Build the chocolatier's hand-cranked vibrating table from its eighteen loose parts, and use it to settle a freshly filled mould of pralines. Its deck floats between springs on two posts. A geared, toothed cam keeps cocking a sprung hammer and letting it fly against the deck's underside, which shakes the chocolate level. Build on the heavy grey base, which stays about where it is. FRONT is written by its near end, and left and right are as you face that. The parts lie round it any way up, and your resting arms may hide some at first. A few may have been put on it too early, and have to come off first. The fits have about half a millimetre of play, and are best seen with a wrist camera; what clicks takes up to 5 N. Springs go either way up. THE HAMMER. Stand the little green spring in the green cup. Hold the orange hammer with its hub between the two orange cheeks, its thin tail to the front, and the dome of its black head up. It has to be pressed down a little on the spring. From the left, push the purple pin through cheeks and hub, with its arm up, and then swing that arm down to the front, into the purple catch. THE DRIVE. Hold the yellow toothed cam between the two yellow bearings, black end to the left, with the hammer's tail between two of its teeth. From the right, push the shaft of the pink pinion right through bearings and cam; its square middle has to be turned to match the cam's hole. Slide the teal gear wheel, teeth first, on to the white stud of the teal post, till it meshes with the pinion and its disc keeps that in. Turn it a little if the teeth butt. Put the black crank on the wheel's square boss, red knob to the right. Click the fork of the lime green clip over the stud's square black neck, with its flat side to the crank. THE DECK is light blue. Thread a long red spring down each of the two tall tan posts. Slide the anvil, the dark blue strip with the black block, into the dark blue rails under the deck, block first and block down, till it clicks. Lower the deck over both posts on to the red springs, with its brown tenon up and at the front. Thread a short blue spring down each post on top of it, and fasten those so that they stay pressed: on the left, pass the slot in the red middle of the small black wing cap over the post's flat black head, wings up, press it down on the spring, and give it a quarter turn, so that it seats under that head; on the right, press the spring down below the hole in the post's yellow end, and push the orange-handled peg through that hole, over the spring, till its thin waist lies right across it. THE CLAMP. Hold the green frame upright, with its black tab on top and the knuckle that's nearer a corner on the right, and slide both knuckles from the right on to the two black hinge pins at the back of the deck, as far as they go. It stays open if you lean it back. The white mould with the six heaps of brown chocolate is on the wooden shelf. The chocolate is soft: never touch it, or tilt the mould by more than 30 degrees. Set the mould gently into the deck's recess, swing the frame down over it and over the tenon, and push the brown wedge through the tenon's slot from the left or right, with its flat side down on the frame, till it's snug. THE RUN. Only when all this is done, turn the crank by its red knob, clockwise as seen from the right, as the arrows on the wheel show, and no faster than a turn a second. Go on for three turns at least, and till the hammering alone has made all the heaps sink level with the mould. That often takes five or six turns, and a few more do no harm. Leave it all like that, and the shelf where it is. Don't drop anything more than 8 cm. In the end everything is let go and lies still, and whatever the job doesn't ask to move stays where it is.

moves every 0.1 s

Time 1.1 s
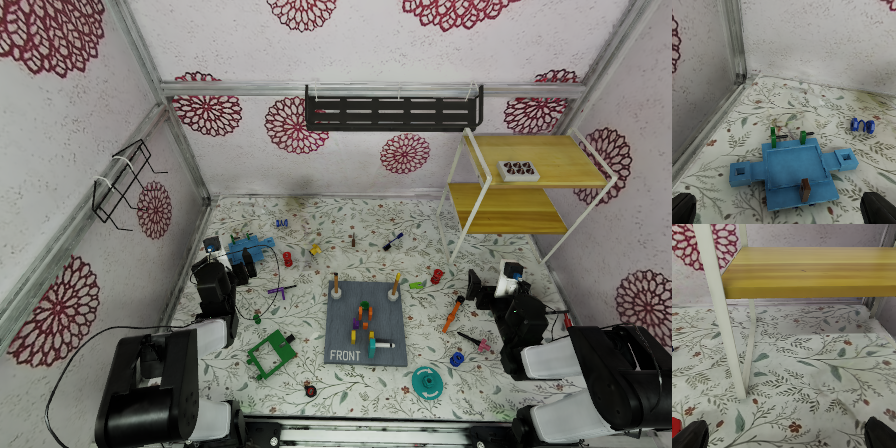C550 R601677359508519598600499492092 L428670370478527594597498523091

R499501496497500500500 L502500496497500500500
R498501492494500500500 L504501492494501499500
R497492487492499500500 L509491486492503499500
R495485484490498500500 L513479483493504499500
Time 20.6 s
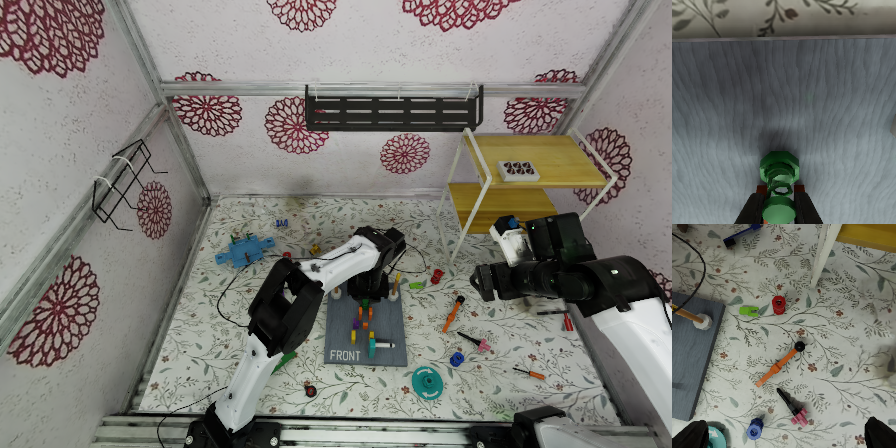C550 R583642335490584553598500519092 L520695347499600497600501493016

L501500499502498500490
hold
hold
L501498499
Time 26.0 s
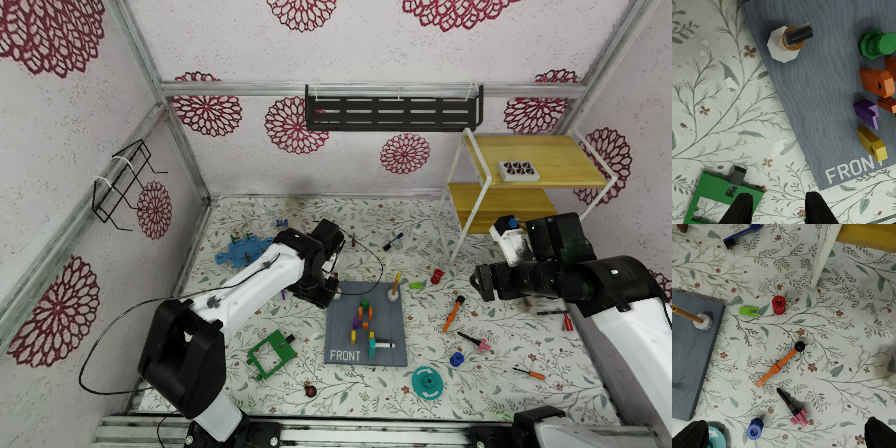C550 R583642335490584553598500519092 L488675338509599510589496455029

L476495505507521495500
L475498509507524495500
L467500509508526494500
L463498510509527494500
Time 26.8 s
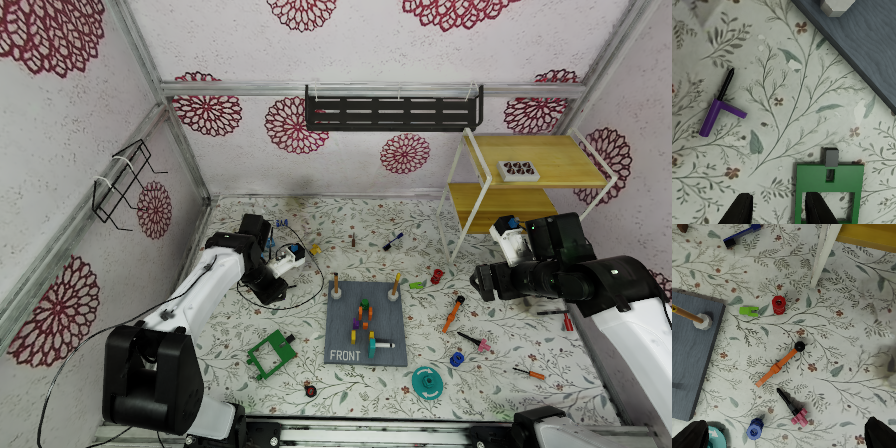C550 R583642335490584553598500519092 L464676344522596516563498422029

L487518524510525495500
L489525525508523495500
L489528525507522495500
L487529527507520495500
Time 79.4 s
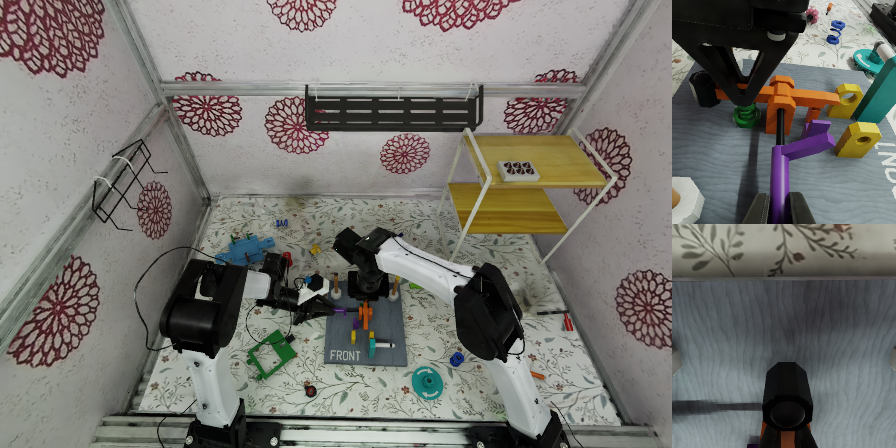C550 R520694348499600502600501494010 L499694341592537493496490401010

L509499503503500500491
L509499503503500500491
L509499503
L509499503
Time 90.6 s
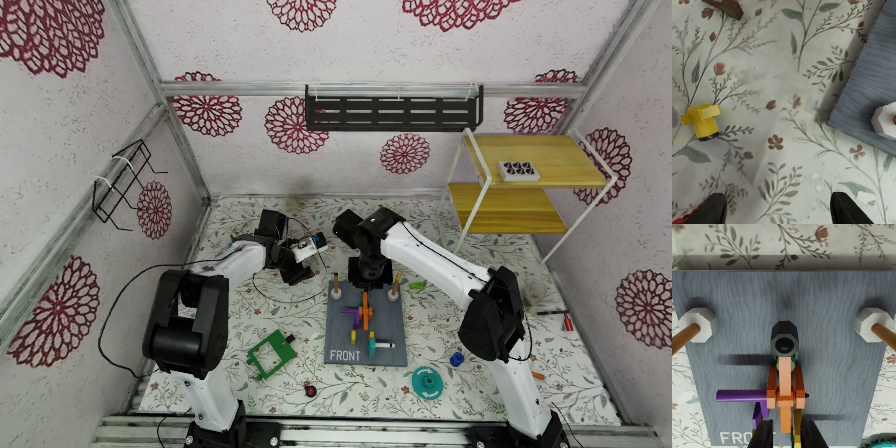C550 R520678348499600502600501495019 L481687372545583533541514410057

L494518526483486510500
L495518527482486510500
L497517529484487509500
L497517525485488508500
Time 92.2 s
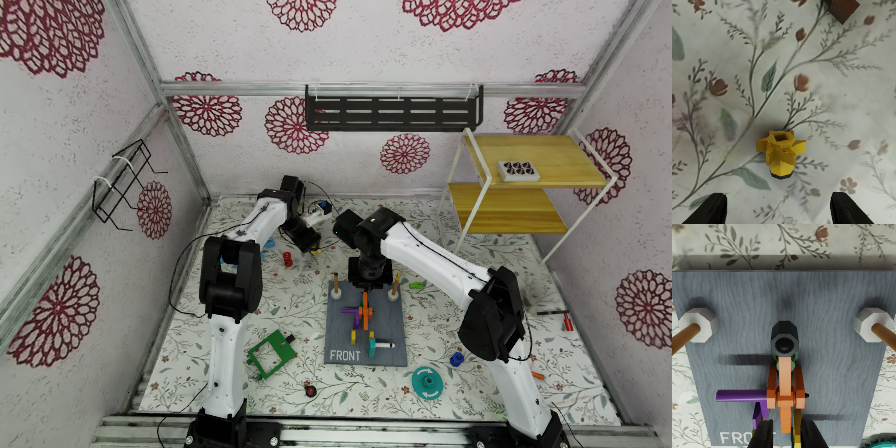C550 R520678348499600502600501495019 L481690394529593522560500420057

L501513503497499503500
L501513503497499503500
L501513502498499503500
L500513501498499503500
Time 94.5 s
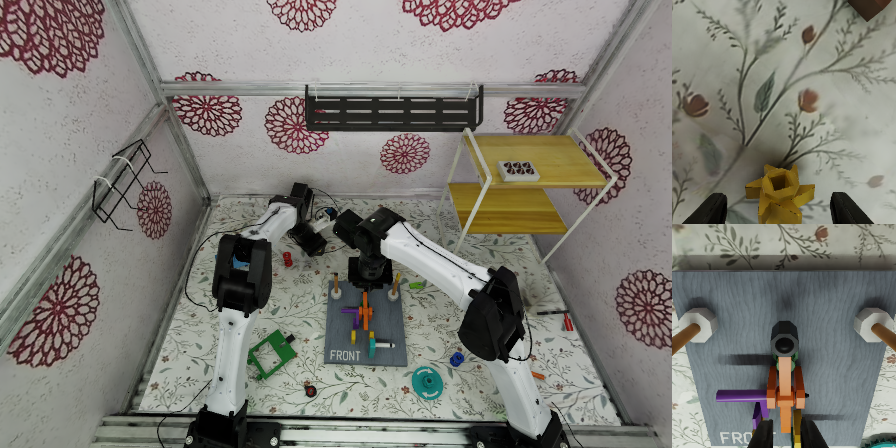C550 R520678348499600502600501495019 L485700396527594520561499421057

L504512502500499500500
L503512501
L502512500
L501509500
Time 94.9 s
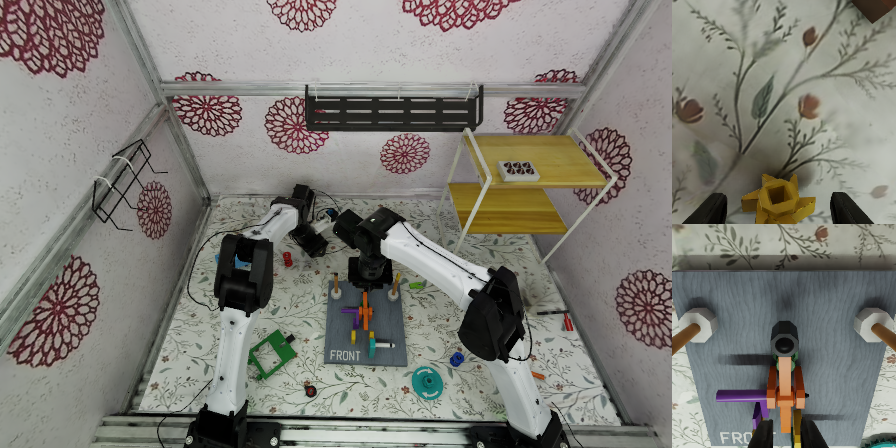C550 R520678348499600502600501495019 L485702397526594520561499421057

L501505501
L501504501
L501504500
L501505500
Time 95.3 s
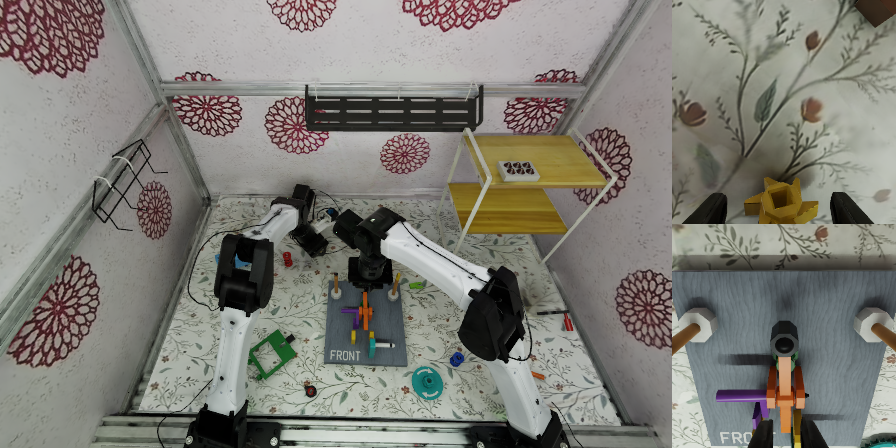C550 R520678348499600502600501495019 L486702398527594521561500421057

L500505498
L500505497
L499504497
L499502498
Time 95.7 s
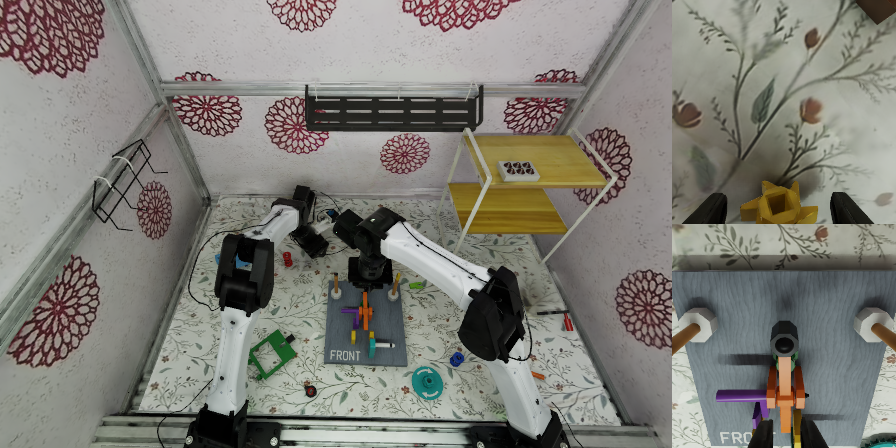C550 R520678348499600502600501495019 L486703397527594520561500421057

hold
hold
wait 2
L500499500500500500460
L500499500500500500460
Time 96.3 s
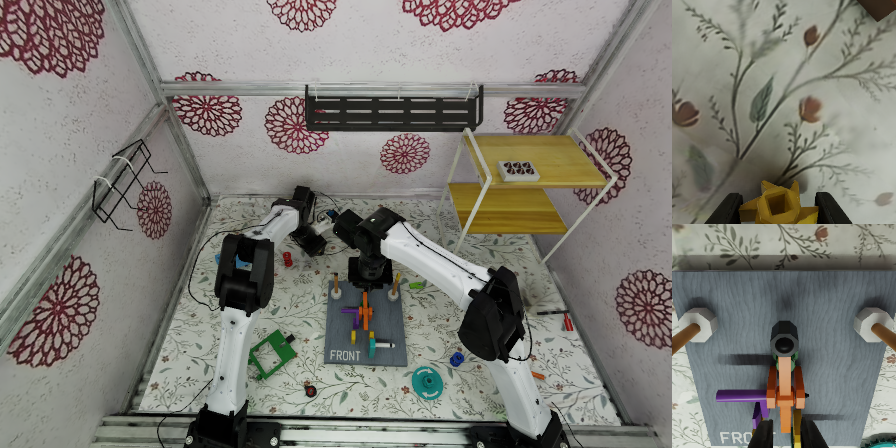C550 R520678348499600502600501495019 L486703397526594520561500421039

L500499500500500500461
L500499500500500500462
L500499500500500500462
L500499500500500500462
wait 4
L500494499
L500488497499501500490
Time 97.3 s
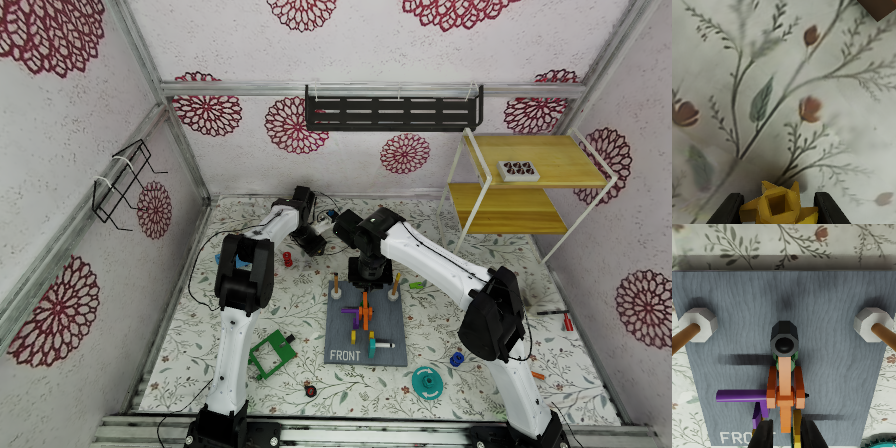C550 R520678348499600502600501495019 L486703397526594520561500421038

L499481494500501499490
L498474491503502499490
L495472479504504498490
L493470466505506498490
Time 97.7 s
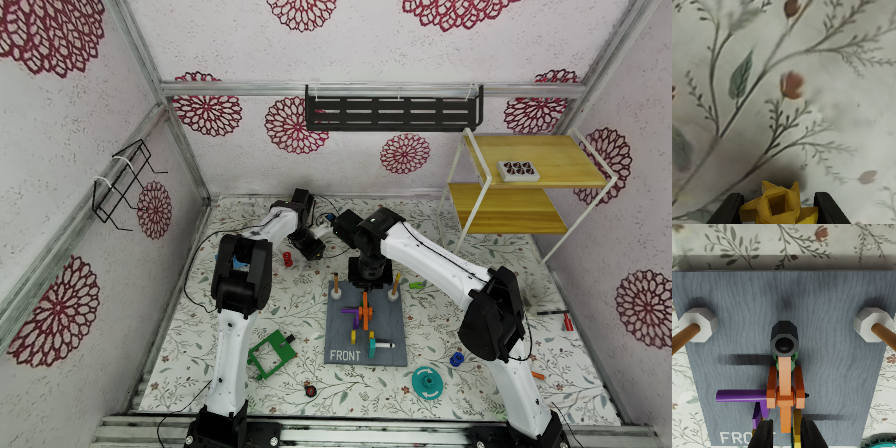C550 R520678348499600502600501495019 L484703390525595516561497421038

L496470477507505498490
L498471481509506497490
L498475481510507496490
L496480470507507497490
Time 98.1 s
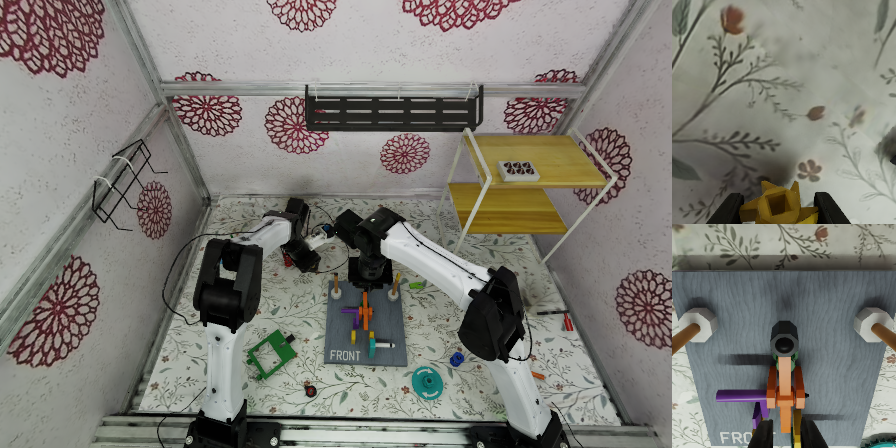C550 R520678348499600502600501495019 L481701379525596515557498418038

L497480470507508496490
L498479476508507496490
L498481481508507496490
L500482490508505496490
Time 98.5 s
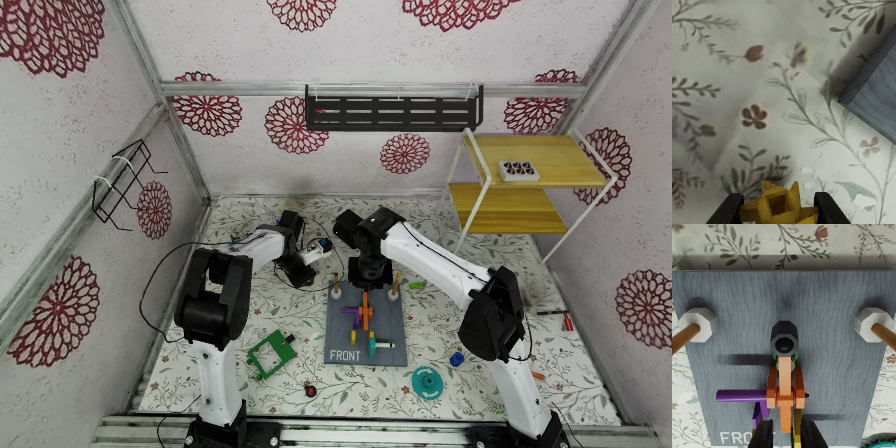C550 R520678348499600502600501495019 L479700368526596514553498415038

L500485494507504496490
L500487495507504496490
L500488495506504497490
L501489499506503497490
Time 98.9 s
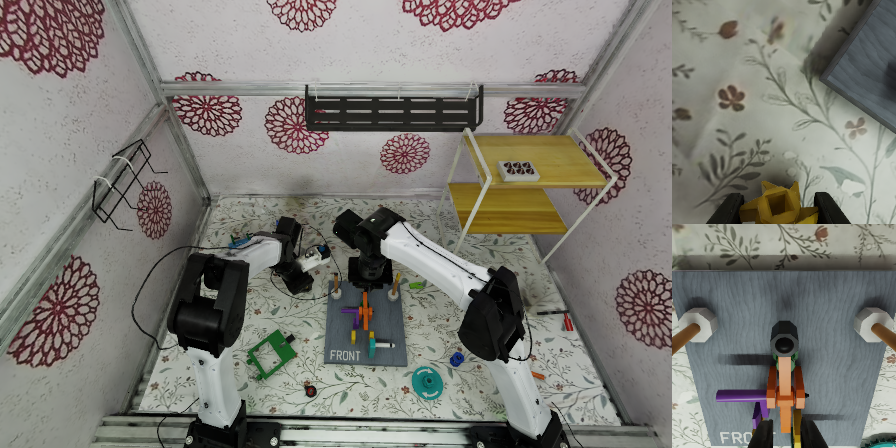C550 R520678348499600502600501495019 L478701364526595514551499414038

L502490503506502496490
L503491505506502496490
L503492504505502497490
L503493505505502497490
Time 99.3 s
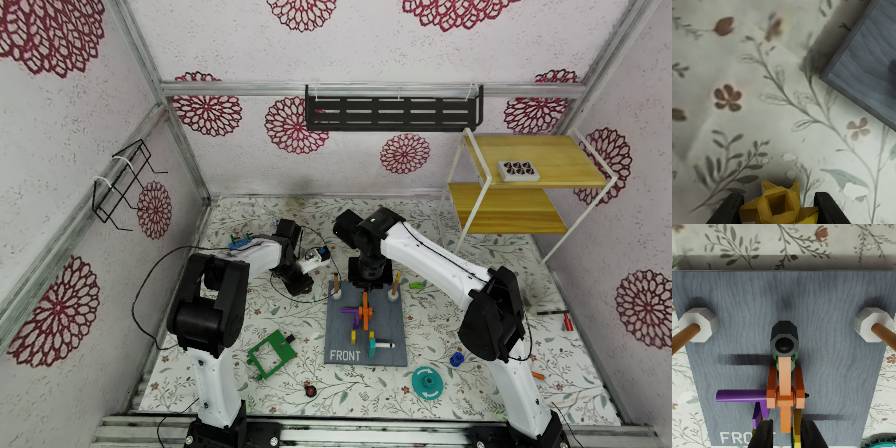C550 R520678348499600502600501495019 L478702364527595515551500414038

L502492504504502497490
L502494502503502497490
L502494500502502497490
L502494500502501497490
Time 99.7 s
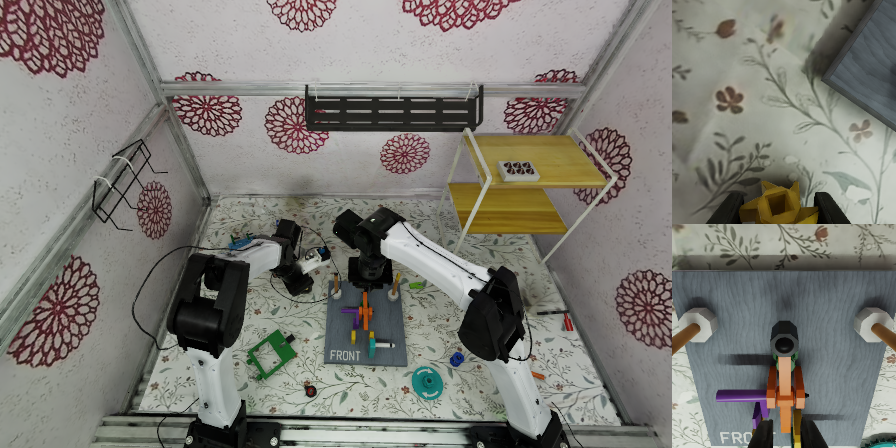C550 R520678348499600502600501495019 L478703364527595516551500414039

L502494500502501497490
L502493501502501497490
L502493502503501497490
L502493502503501497490
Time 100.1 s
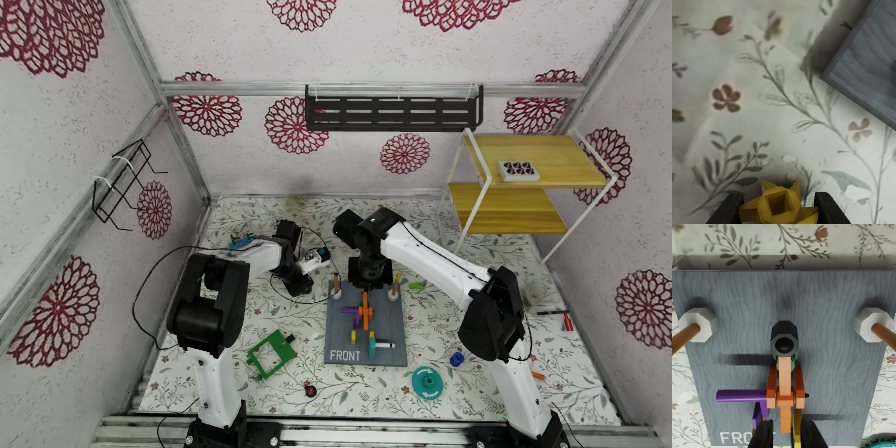C550 R520678348499600502600501495019 L478703364527595515551500414039

L502493502502501497490
L502493501502501497490
L502493501502501498490
L501493501
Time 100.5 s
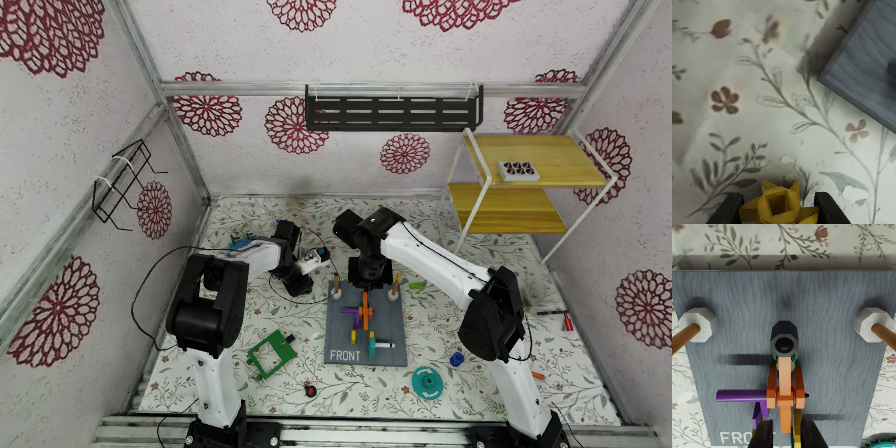C550 R520678348499600502600501495019 L478703364528595516550499414039

L501493502
L500495502
L500498501
hold
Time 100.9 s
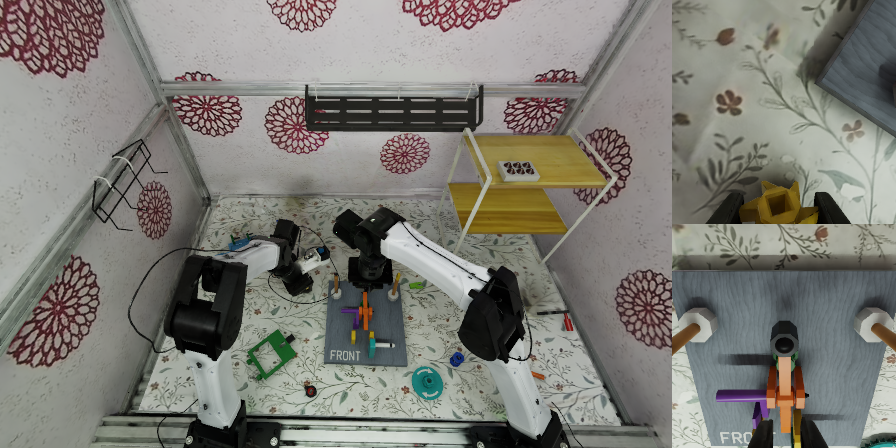C550 R520678348499600502600501495019 L479701364529594517550500413039

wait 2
L500502501
L500504501
L500506501
L501508500
L500509499
L500509498
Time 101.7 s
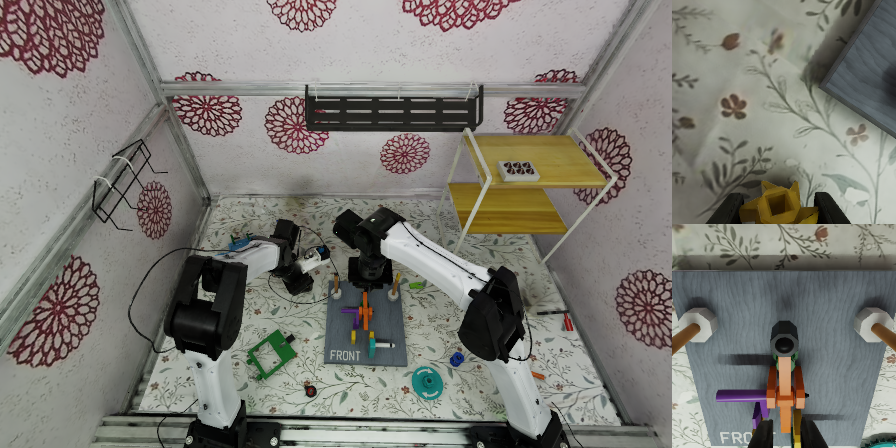C550 R520678348499600502600501495019 L479702365530594518550501413039

L500508498
L500508498
L500508497
L500508497
L500508497
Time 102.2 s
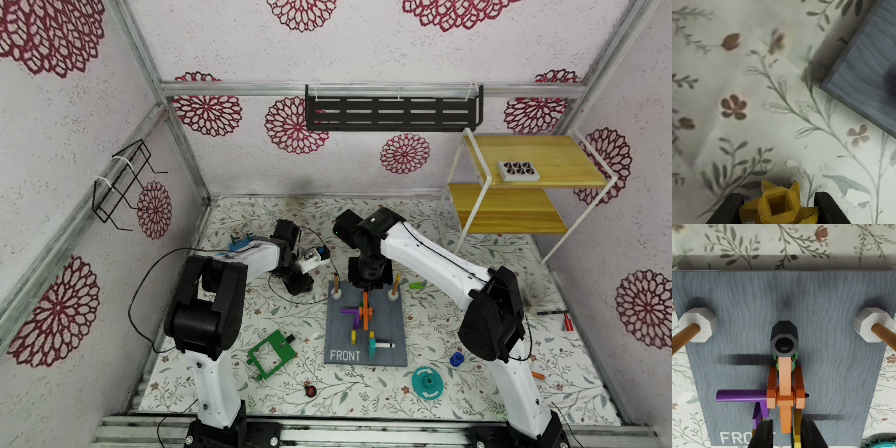C550 R520678348499600502600501495019 L479702365530594519550501413039

L500507497
L500506498
L500506498
L500505498
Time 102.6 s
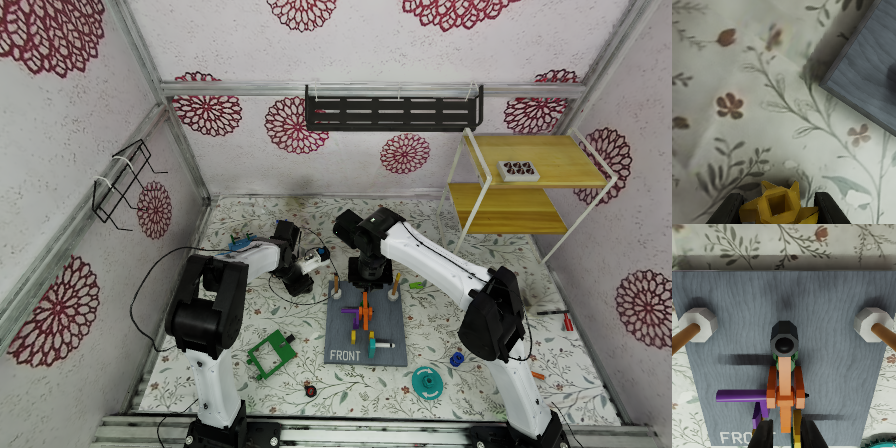C550 R520678348499600502600501495019 L479703365530594518550501413039

L500503499
L500500500
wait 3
L500500500500500500514
L500501500500500500514
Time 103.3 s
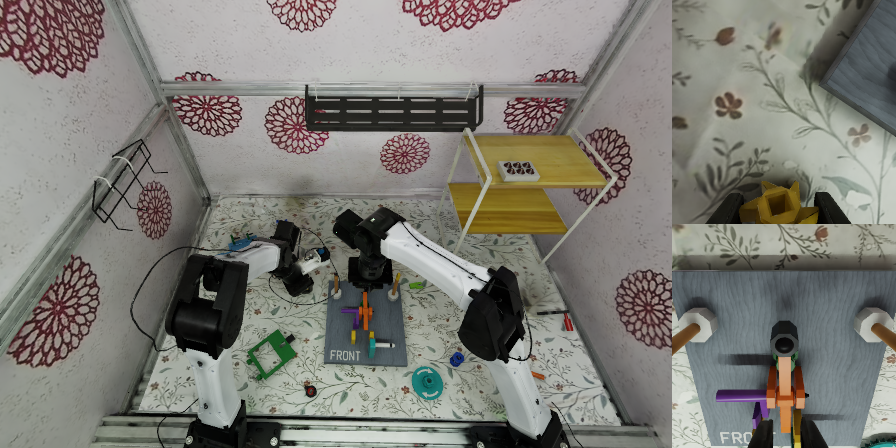C550 R520678348499600502600501495019 L479703365530594517550500413045

L500500500500500500513
hold
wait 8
L498493498
L496487495499500499500
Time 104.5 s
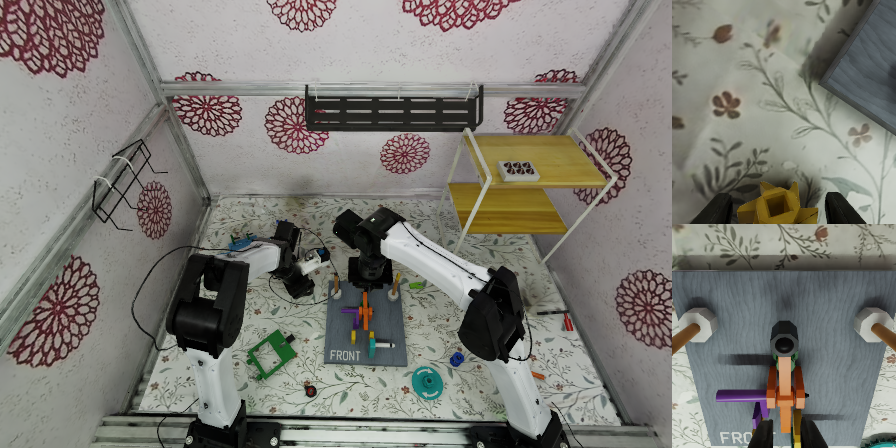C550 R520678348499600502600501495019 L479704364529594517550500413051

L495479496501500496500
L496470499505501493500
L496467502510502487500
L497470501513503483500
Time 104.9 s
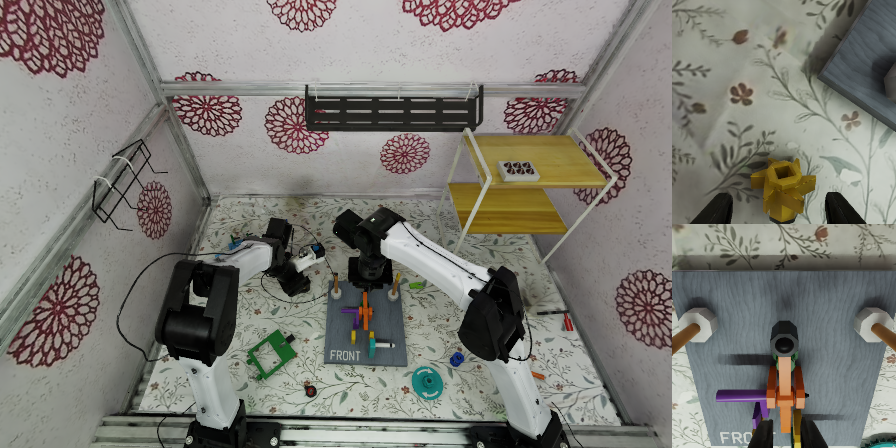C550 R520678348499600502600501495019 L476698364535591520551500414051

L496480498515504480505
L497484499517505477505
L498486501516505479500
L500484504516505482500
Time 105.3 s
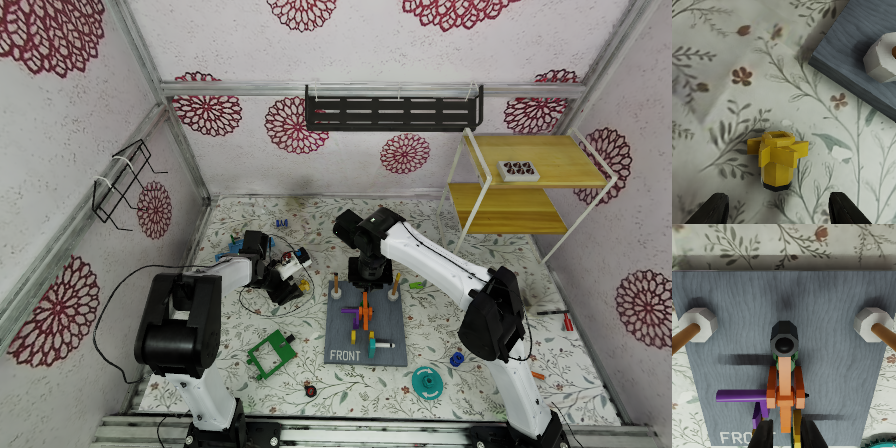C550 R520678348499600502600501495019 L472698361551582527552497415055

L503483506515505486500
L504483505513505489500
L503485504510504493500
L501488502507503495500
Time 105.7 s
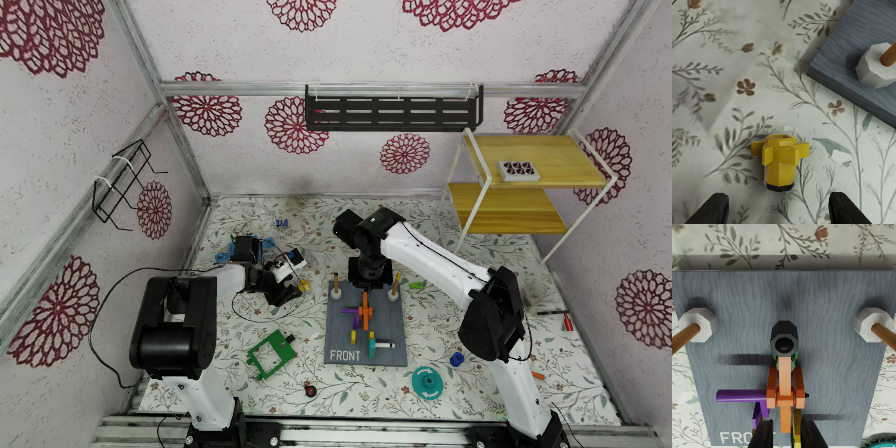C550 R520678348499600502600501495019 L472697361558575532550498414055

L499491499506502496500
L498492499505502496500
L499491499505502497500
L501489502505502497500
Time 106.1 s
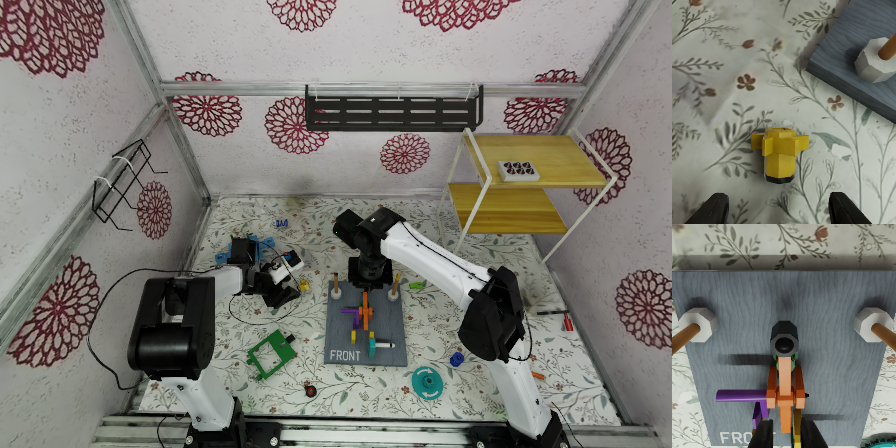C550 R520678348499600502600501495019 L471697360559574532550497414055

L503490502505502498500
L503490502504502498500
L502490501504502498500
L502491501504502498500
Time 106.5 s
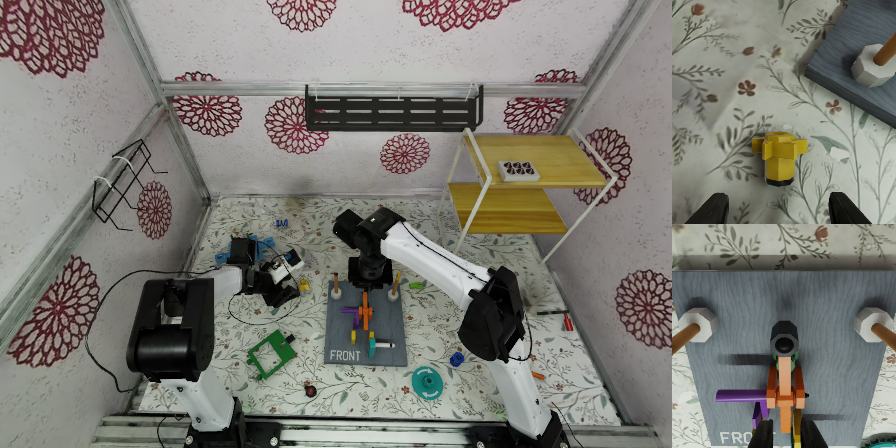C550 R520678348499600502600501495019 L471696360560573533550498413055

L501494501503501499500
L501498500
hold
hold
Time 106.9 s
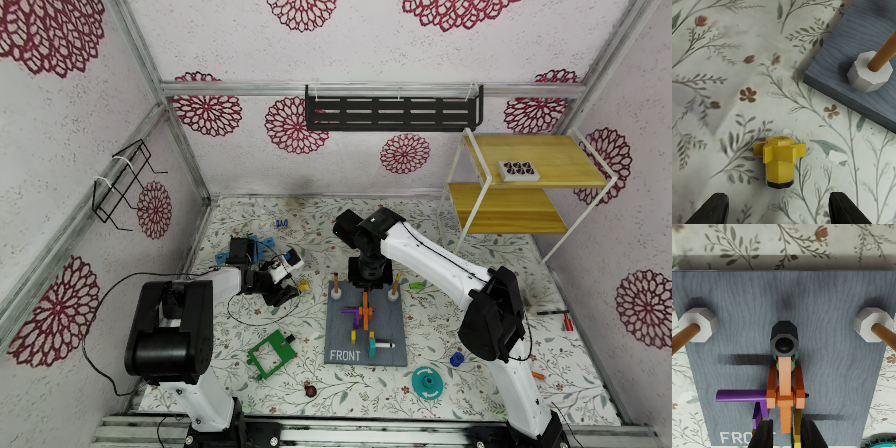C550 R520678348499600502600501495019 L471695361561571534549500413055

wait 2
L504504504
L507507508502500501500
L511512510
L512517510
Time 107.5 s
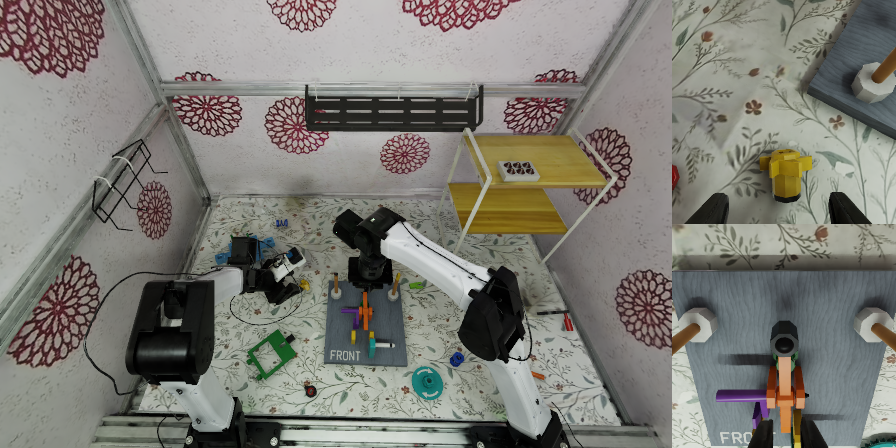C550 R520678348499600502600501495019 L474694363562569537547504412055

L509520507497498501500
L505521505496497501500
L503519505496496501500
L504519504496497502500
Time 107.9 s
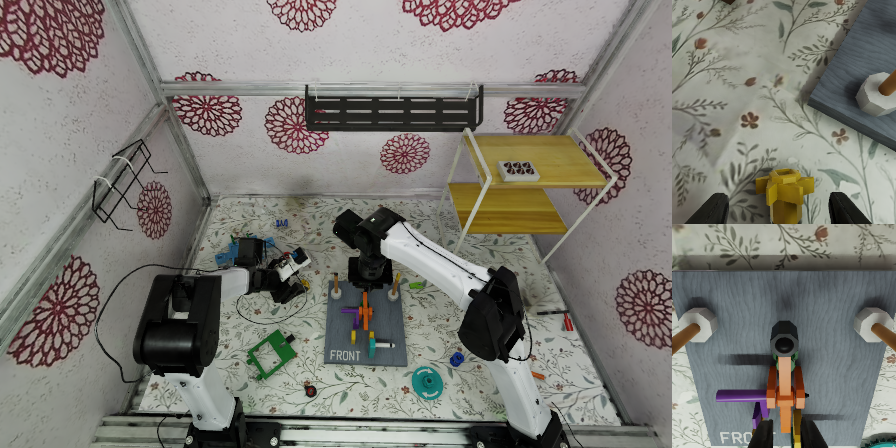C550 R520678348499600502600501495019 L476696364563569537547504412055

L504520503496497502500
L503521501495497502500
L503521500495497502500
L502520500494497502500
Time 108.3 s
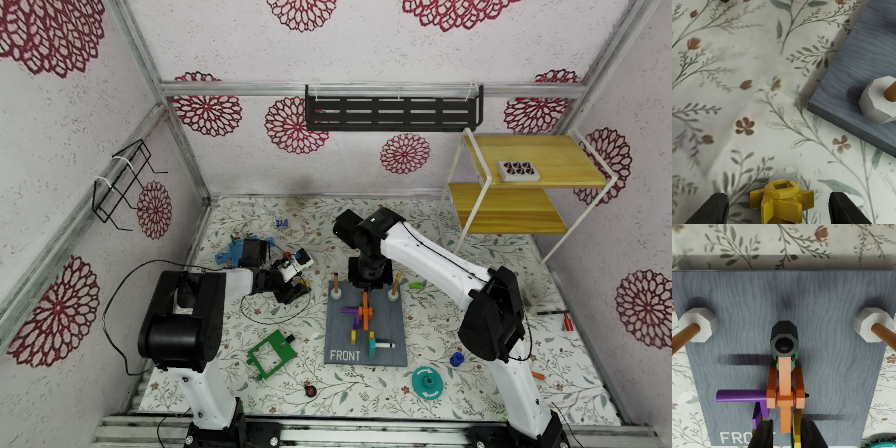C550 R520678348499600502600501495019 L478698365563568536547503412055

L500517499495497502500
L499515500495497503500
L498514500496497503500
L498514500496498503500
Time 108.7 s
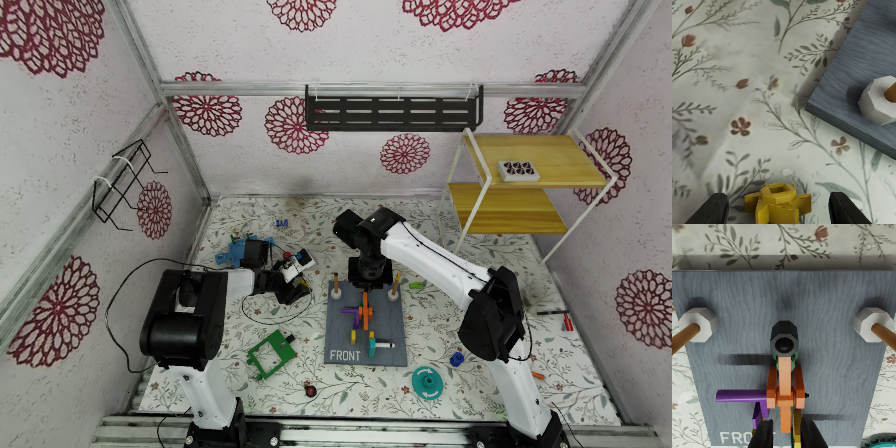C550 R520678348499600502600501495019 L479699364563569535548502412055

L498513500496498503500
L498511500497498502500
L499506501
L499502502
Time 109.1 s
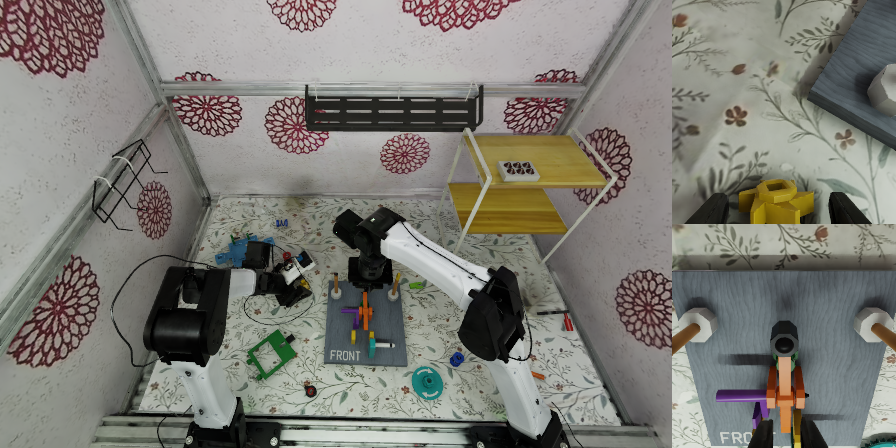C550 R520678348499600502600501495019 L478702364561571534549500413055

hold
hold
hold
hold
hold
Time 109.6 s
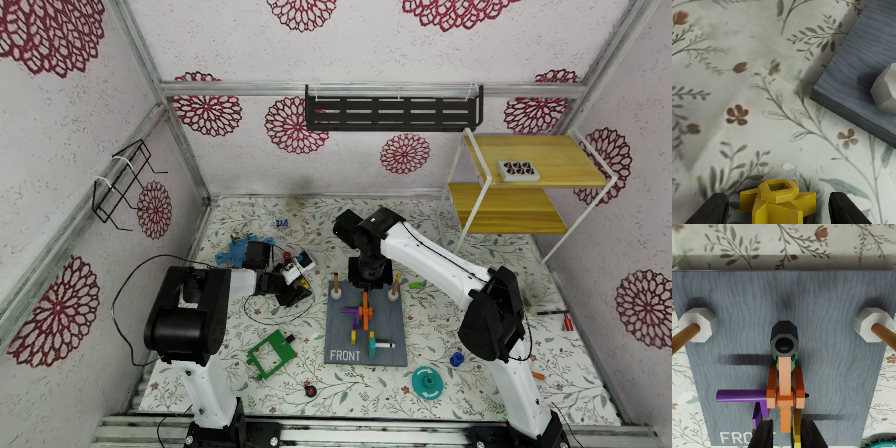C550 R520678348499600502600501495019 L478703364561572534549500413055

L500499501500500500460
L500499501500500500460
L500499501500500500462
L500499501500500500462
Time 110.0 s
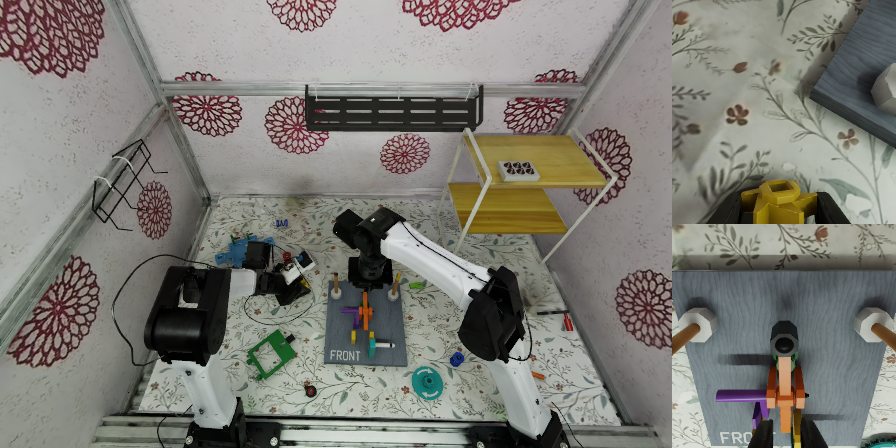C550 R520678348499600502600501495019 L478703364561572534549500413038

L500499501500500500462
hold
hold
hold
hold
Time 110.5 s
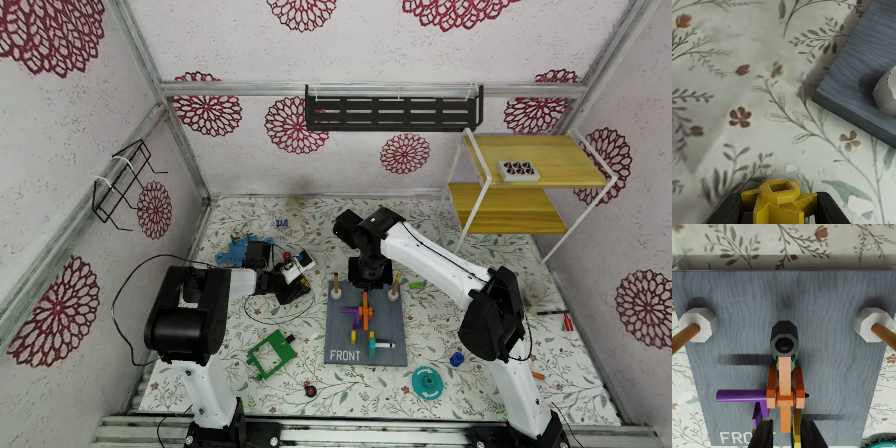C550 R520678348499600502600501495019 L478702365561571535549500413038

R507493502504497501513 L500495499
R514486504509494502513 L500489498
R526482499514489503507 L500484499
R533474498519485505500 L500479499
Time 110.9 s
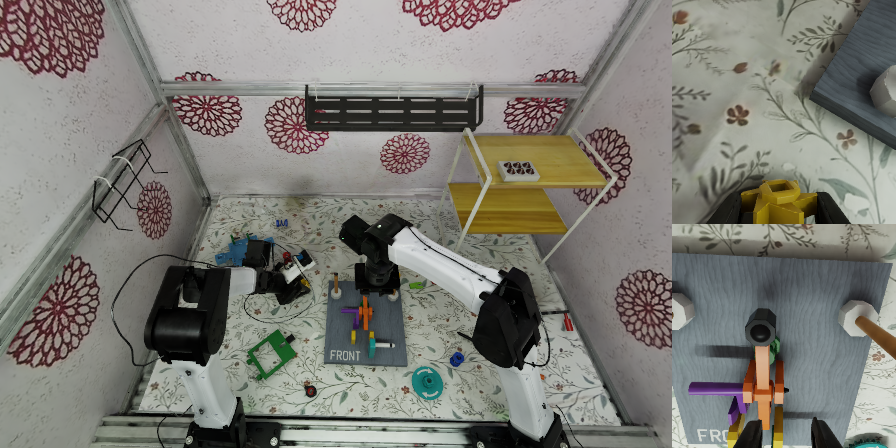C550 R526679344500600504600500501031 L478702364561572533549498413038

R524475504518488505500 L500479500
R522482506518487505500 L501479500
R523494504518485504500 L501482500
R527501499515486502500 L500484499
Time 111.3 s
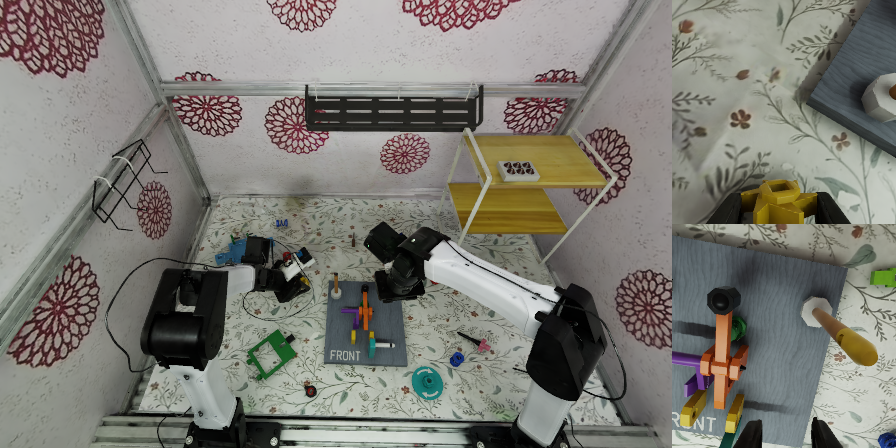C550 R537676340497599516599501514031 L478699364561573533549498413038

R528495499516484503500 L500485500
R526491502519483505500 L500486501
R524493500517484505500 L500487501503500500490
R526494498517484504500 L500487502503500500490
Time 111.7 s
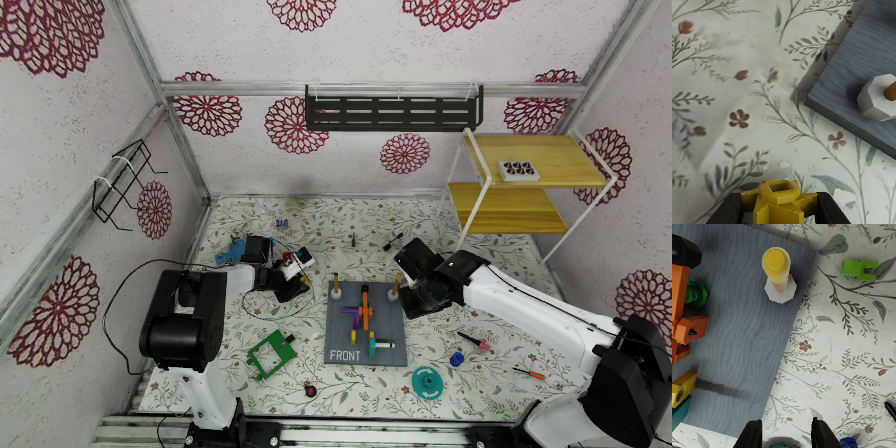C550 R548676335492596525596501528031 L478698364561573533549498413038

R526495498517482504500 L500488502503500500490
R525497496515483503500 L500493501
R526497495515482503500
R524497494515481504500
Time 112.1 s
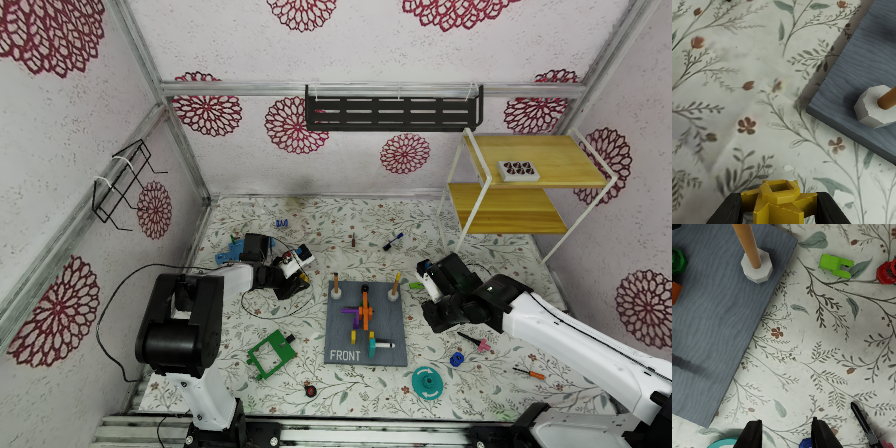C550 R559677330487593535591497541031 L478695364561572535549500413038

R523499492514482504500
R523498490514480504500
R522498489514479505500
R521500489512480504500
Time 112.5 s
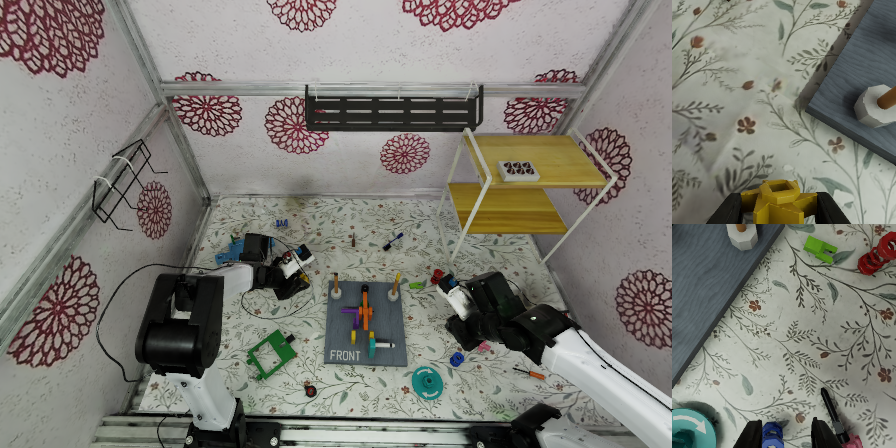C550 R571679324480589542585494553031 L478695364561572534549500413038

R522500488513479504500
R522501486513477503500
R521502486512478503500
R521501484514476503500
